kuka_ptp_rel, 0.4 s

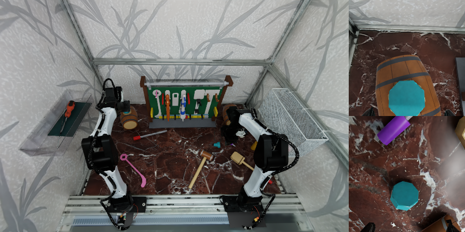R joints 3 106 84 -69 -7 87, 338 -265 94, -3 11 -99, -99 -11 1, 65. L joints 11 107 96 -33 5 5, 518 380 214, 71 4 -70, 5 -100 0, 60. Camera -116 67 883, 64 -1 -77, -1 -100 1

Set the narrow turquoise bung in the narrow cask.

R: PTP_REL {A1 -0.04, A2 0.05, A3 -1.99, A4 2.37, A5 -0.60, A6 8.49}
R: GRIP(66.1)
L: GRIP(60.8)
